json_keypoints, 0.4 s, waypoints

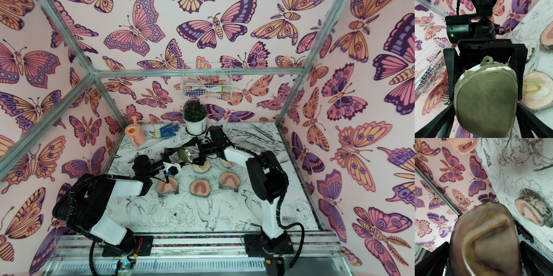R 368 57 167, -10 97 -22, -46 -25 -85, 95. L 358 88 163, 54 -84 -4, -46 -25 -85, 83. Camera -49 -48 798, 64 0 -77, -1 -100 -1
{"right": {"points": [380.8, -59.4, 193.7, 395.1, 71.1, 216.0, 341.9, 42.7, 117.6]}, "left": {"points": [293.7, 188.7, 168.5, 334.5, 74.8, 119.5, 381.6, 100.3, 207.2]}}

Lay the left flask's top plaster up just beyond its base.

{"right": {"points": [380.6, -58.7, 193.7, 395.7, 71.7, 215.9, 342.6, 43.6, 117.5]}, "left": {"points": [293.0, 188.9, 167.8, 339.6, 78.2, 128.4, 376.1, 98.0, 196.3]}}
